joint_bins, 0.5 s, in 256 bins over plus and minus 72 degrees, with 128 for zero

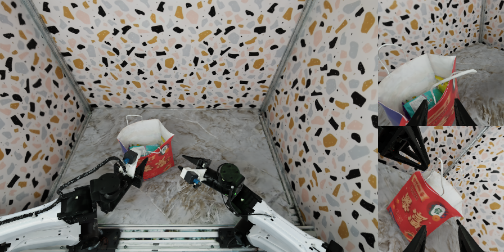R joints 42 43 27 13 -15 -41, 200 -59 284, 53 85 -4, 66 -38 65, 41. L joints -70 47 42 -10 -46 -1, 208 90 302, 91 -38 -19, -41 -89 -17, 33. Camera -126 -71 888, 64 -1 -77, -1 -100 1

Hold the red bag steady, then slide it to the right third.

127 128 128 128 127 128 109 124 127 129 124 125 126 93
